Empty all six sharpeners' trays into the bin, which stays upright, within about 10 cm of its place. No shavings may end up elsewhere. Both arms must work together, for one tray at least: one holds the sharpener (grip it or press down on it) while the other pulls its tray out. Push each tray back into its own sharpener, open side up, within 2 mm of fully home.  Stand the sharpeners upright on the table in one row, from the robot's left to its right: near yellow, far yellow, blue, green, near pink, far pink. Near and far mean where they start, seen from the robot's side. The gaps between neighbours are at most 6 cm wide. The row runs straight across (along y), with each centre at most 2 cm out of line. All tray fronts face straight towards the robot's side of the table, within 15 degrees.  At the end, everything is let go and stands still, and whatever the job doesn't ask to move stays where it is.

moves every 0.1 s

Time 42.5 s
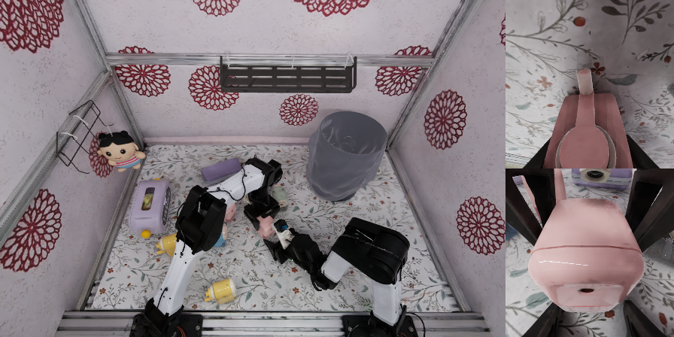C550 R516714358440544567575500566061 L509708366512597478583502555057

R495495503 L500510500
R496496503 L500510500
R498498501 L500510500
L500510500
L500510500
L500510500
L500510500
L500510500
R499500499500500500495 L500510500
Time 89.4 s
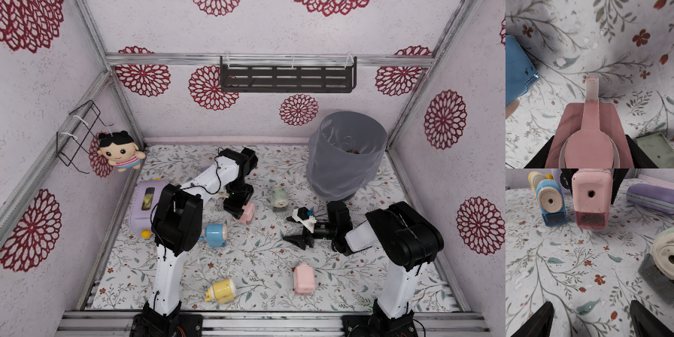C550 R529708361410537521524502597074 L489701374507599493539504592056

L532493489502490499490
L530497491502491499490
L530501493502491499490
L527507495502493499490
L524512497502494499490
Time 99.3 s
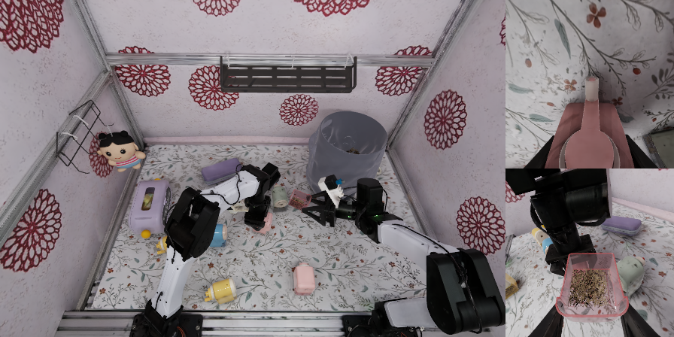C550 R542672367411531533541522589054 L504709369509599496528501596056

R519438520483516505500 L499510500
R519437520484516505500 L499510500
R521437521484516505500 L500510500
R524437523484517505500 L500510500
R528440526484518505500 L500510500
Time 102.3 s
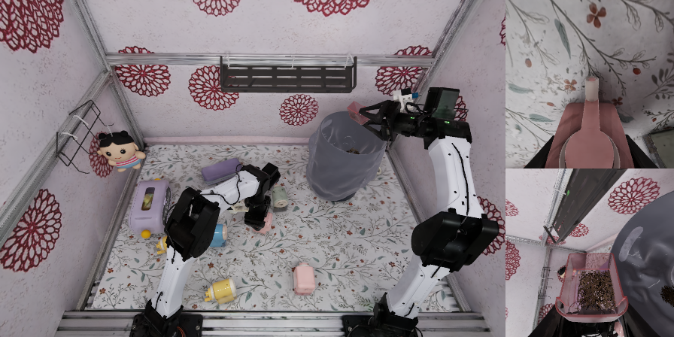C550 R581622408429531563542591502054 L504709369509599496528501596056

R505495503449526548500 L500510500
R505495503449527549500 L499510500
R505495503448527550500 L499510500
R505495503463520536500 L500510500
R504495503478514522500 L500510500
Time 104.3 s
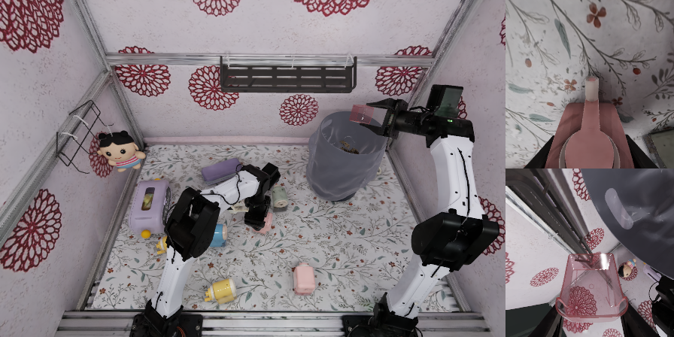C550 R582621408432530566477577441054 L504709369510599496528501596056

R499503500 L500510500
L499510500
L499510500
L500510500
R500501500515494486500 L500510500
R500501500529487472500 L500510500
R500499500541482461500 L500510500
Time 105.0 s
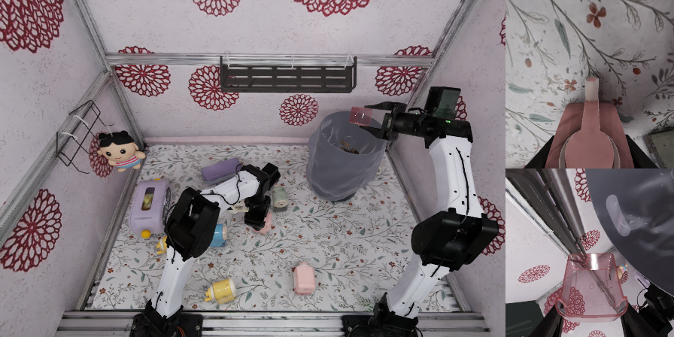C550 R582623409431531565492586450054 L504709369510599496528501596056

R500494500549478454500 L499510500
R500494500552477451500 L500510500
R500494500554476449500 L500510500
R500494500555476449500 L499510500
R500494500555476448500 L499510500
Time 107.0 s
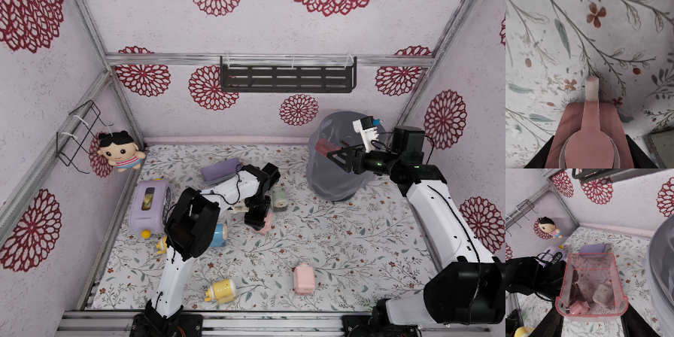C550 R557637384422534552562545564054 L504709369510599496528501596056

R484507484513495495500 L500510500
R486510485514495495500 L500510500
R483521481514494494500 L499510500
R486512486512496495500 L499510500
R489511488513496495500 L500510500
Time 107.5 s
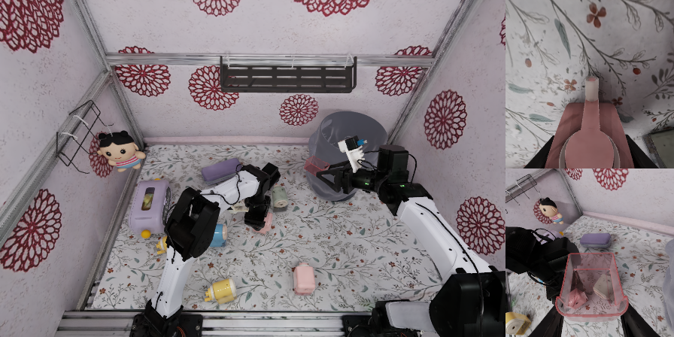C550 R551649377421536549560535572054 L504709369510599496528501596056

R490513490514496495500 L500510500
R489524487513495495500 L500510500
R490516490511496496500 L500510500
R491515492512496496500 L500510500
R491514492514496496500 L500510500
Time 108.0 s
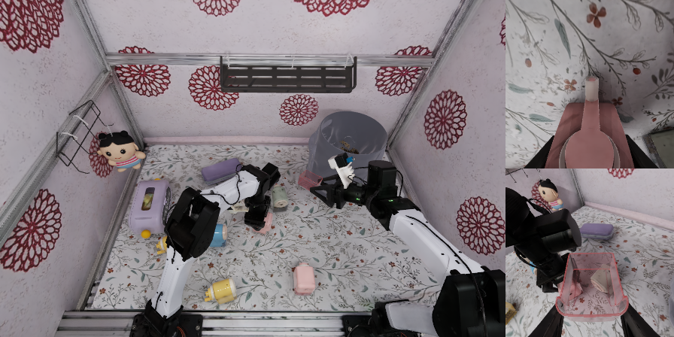C550 R548661373420538547558526577054 L504709369510599496528501596056

R489523489514495495500 L499510500
R491515492512496497500 L499510500
R491513493513496497500 L500510500
R490516494514496496500 L499510500
R488526491513496495500 L499510500
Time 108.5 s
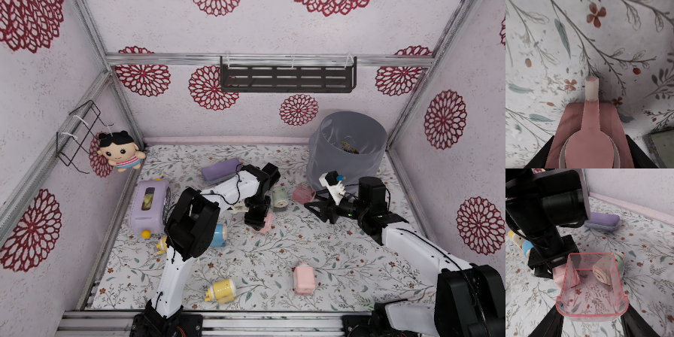C550 R544674367420539545554516583054 L504709369510599496528501596056

R491518494511497497500 L500510500
R491518497511497497500 L500510500
R490519497513497497500 L500510500
R487528494512496496500 L499510500
R491519496510497498500 L500510500
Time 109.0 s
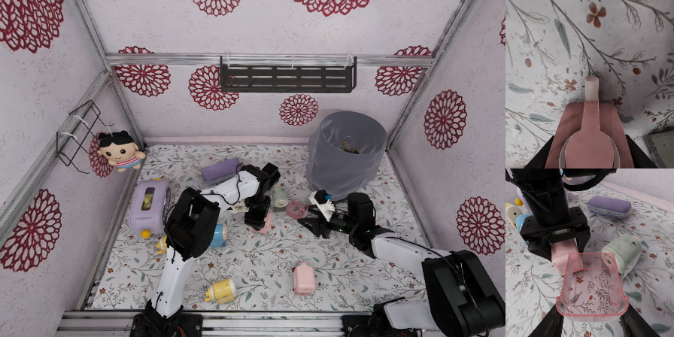C550 R540689363420542543550507586054 L504709369510599496528501596056

R491516500510498499500 L500510500
R490517502511498500500 L500510500
R487527498509498500500 L500510500
R490519499508499500500 L499510500
R491513503508500502500 L499510500
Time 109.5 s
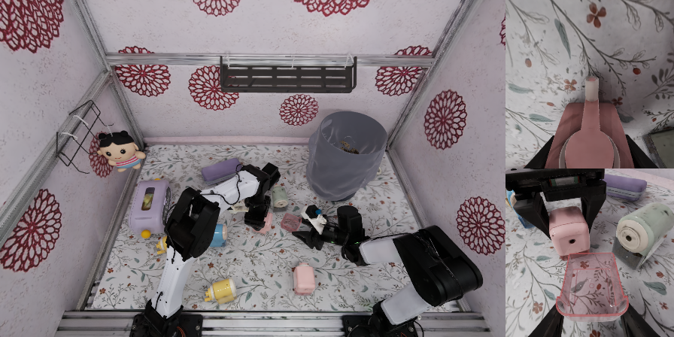C550 R537702360421544542548503588054 L504709369510599496528501596056

R491508507508501503500 L500510500
R491514505505501503500 L500510500
R492512503504501503500 L499510500
R492505503504501503500 L500510500
R492501503503500503500 L500510500
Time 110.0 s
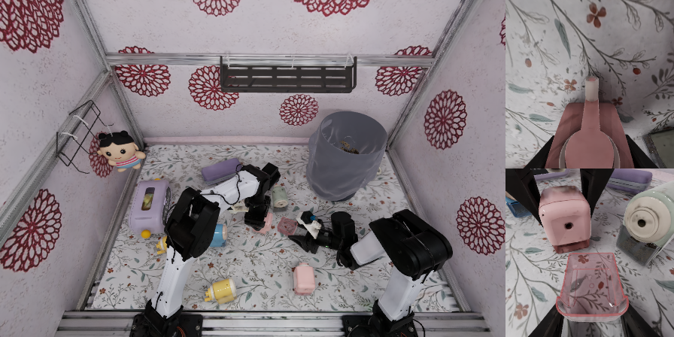C550 R535711361421544542547500588054 L504709369510599496528501596056

R492500501501500503500 L500510500
R492501501 L500510500
R492501501 L500510500
R492500501500501502500 L499510500
R493500502 L500510500
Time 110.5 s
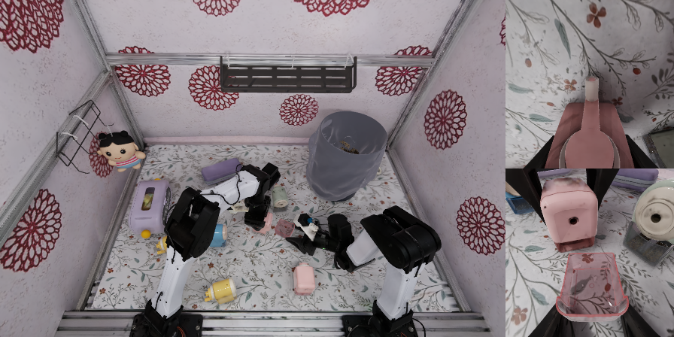C550 R533713360420544542546500589054 L504709369510599496528501596056

R494502501499501502500 L500510500
R496501501 L500510500
R497501501 L499510500
R498501500497501501500 L500510500
R498501500497501501500 L500510500
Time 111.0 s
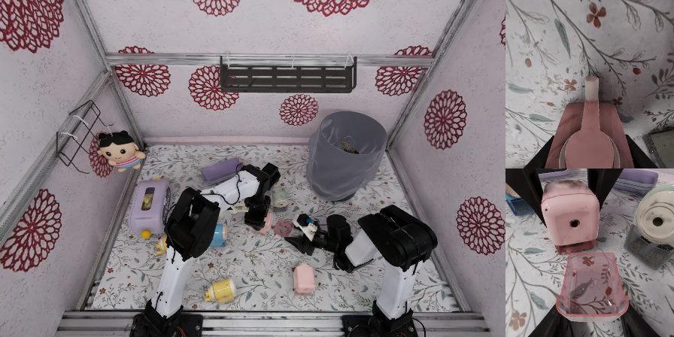C550 R532713361420542542546499589054 L504709369510599496528501596056

R498501500497501501500 L499510500
R498501500 L499510500
L500510500
L500510500
L500510500
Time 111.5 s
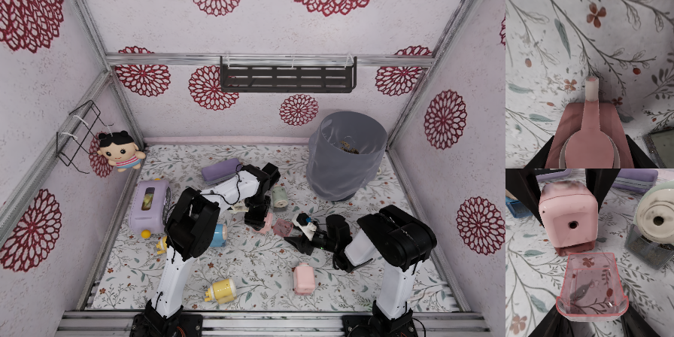C550 R532713361420543542547501588054 L504709369510599496528501596056

L499510500
L499510500
L500510500
L499510500
R494500501 L500510500
R489499502501501501500 L499510500
R490499502 L499510500
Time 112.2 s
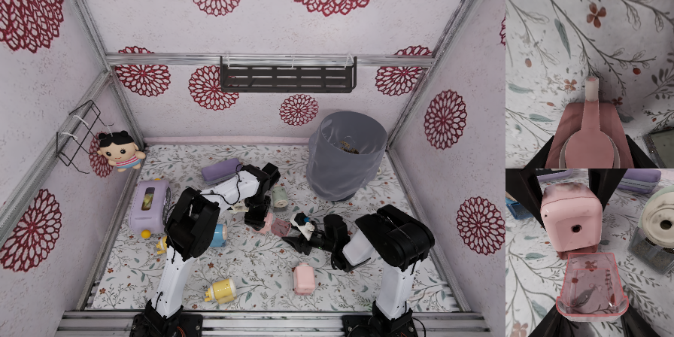C550 R529713361420542542547501588054 L504709369510599496528501596056

R491499502502501502500 L500510500
R492499503502501502500 L500510500
R493499503 L500510500
R493499502502501502500 L499510500
R494499502 L499510500
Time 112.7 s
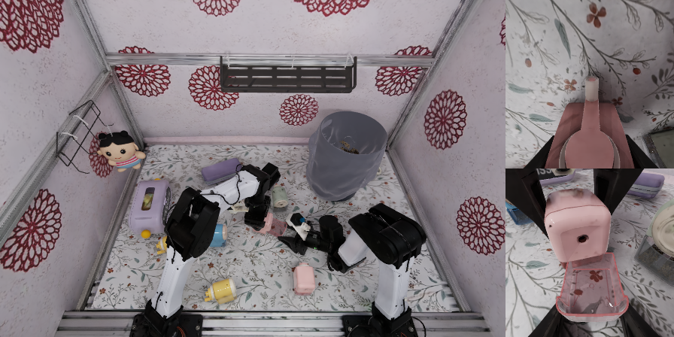C550 R526713361419540542547501588054 L504709369510599496528501596056

R495499502501501502500 L500510500
R495500502 L500510500
R495500502501500502500 L499510500
R495499501 L499510500
R496499500502500502500 L500510500
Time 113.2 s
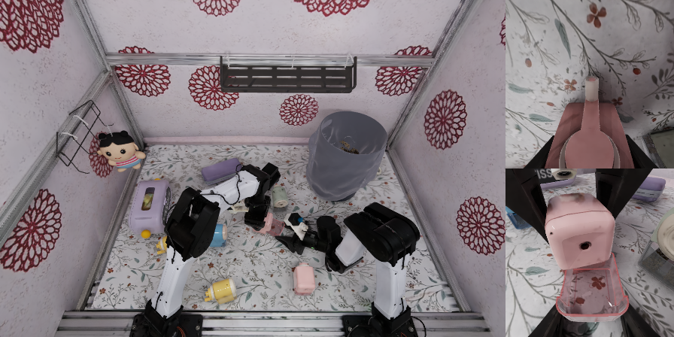C550 R524714362418538543547501588054 L504709369509599496528501596056

L500510500
R500500500 L500510500
L500510500
L500510500
L500510500
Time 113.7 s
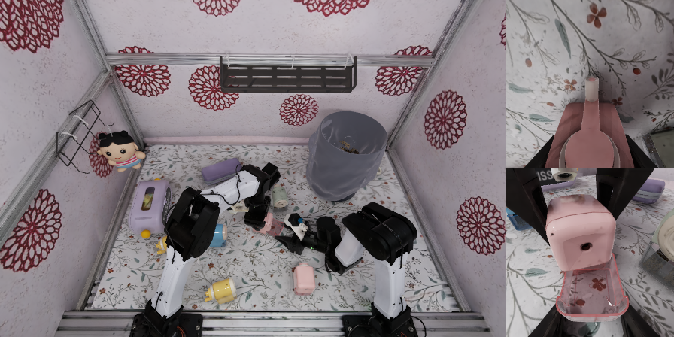C550 R524714362418537543547501588054 L504709369509599496528501596056

L500510500
L500510500
L500510500
L500510500
L500510500
L500510500
L500510500
L499510500
L499510500
L500510500
R501500497 L500510500
R502500493 L500510500
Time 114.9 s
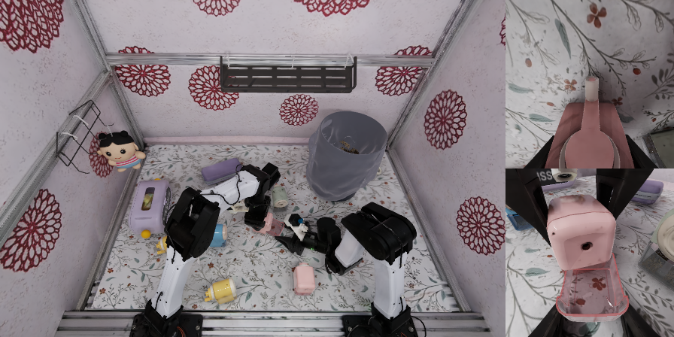C550 R524713361418537544547501588054 L504709369509599496528501596056

R501500489 L500510500
R498501485 L500510500
R497501488 L500510500
R496501491 L500510500
R497501494 L500510500
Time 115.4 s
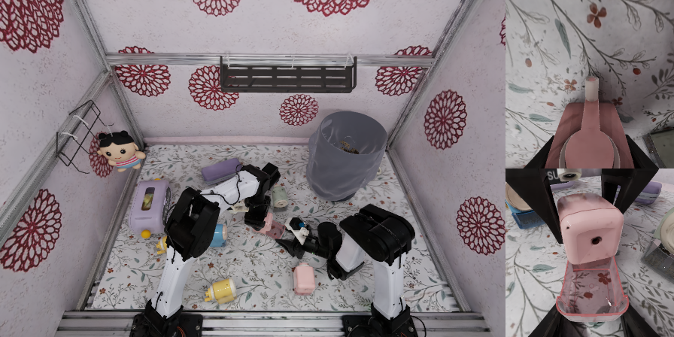C550 R524713359419536546549500587054 L504709369509599496528501596056

R497501495 L500510500
R496502494498497500500 L500510500
R494503493498496499500 L500510500
R493503494497493499500 L500510500
R491504496497489499500 L500510500
R491503498497488499500 L499510500
R493503499498488499500 L500510500
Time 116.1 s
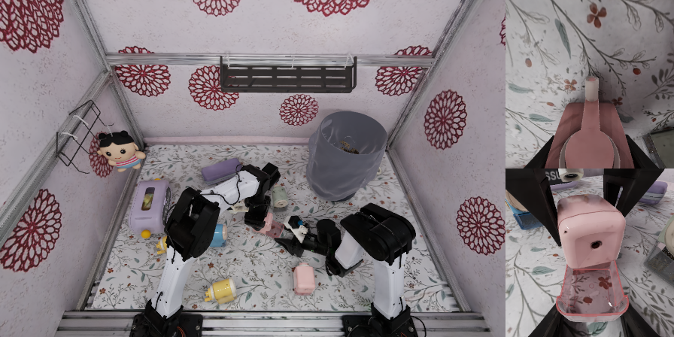C550 R523714360417536542545501589054 L504709369509599496528501596056

R495502500499489499500 L500510500
R496501501499490500500 L500510500
R496501500499491500500 L500510500
R496501499500493500500 L500510500
R496501497500494500500 L500510500
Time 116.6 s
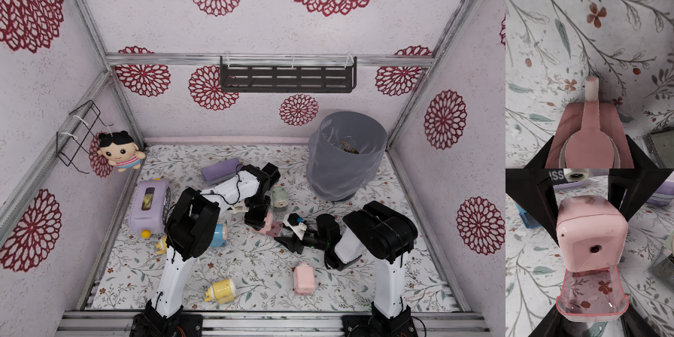C550 R522714361414537536539501592054 L504709369509599496528501596056

R497501497500495500500 L500510500
R498501498500496500500 L500510500
R498501498500496500500 L499510500
R498501497499497500500 L500510500
R498501498 L500510500
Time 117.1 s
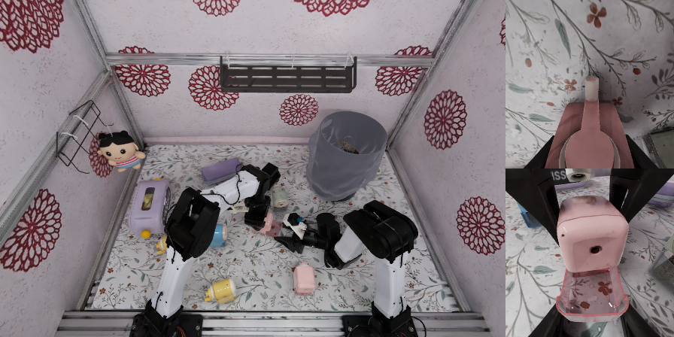C550 R522714361414537535538501593054 L504709369509599496528501596056

R498501498 L500510500
R498501497 L500510500
R499501497 L500510500
R499501497 L499510500
R499501497 L500510500
R499501497 L500510500
R496502499498493499500 L500510500
R493503501497488498500 L499510500
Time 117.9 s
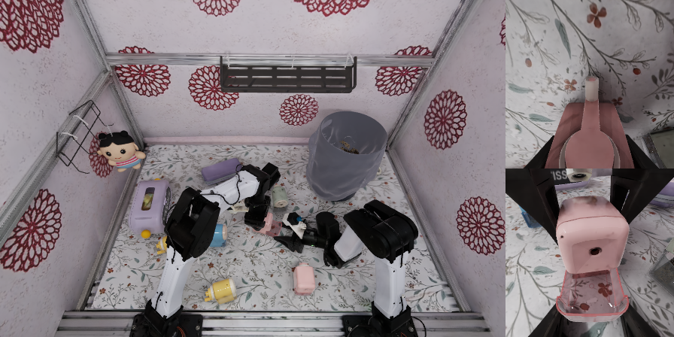C550 R521714362413537532535501594054 L504709369509599496528501596056

R487502505498487499500 L500510500
R484501508499489499500 L500510500
R483501508499493500500 L500510500
R483500508500496500500 L500510500
R485500507 L500510500
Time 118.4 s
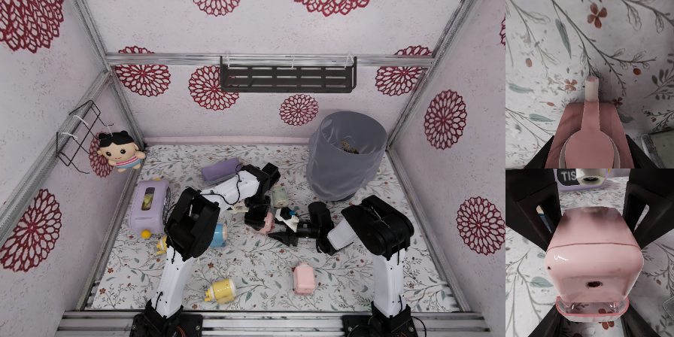C550 R515713365409537520522502597054 L504709369509599496528501596056

R487500507 L500510500
R492500505 L500510500
R495500505 L500510500
R495500505 L500510500
R495500505 L500510500
R497500504 L500510500
R500500503 L500510500
R500500503 L500510500
R500500503 L500510500
R500500503500502500520 L500510500
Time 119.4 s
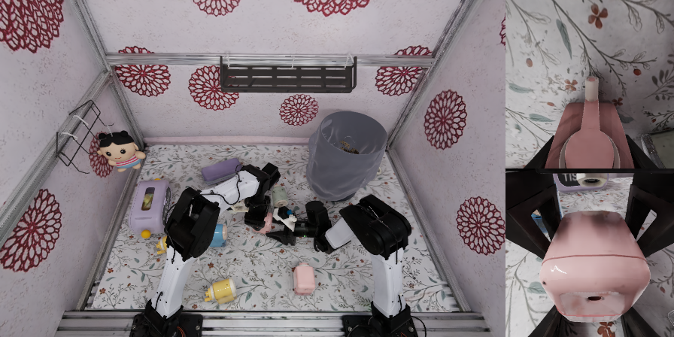C550 R514714365409537519521502598057 L503709369509599496527501596056

R500500503500502500520 L500510500
R501499504501502500513 L500510500
R504496509502503500500 L500510500
R504496508502503500500 L500510500
R503496508502502500500 L500510500
R504494505 L500510500
R507493504 L500510500
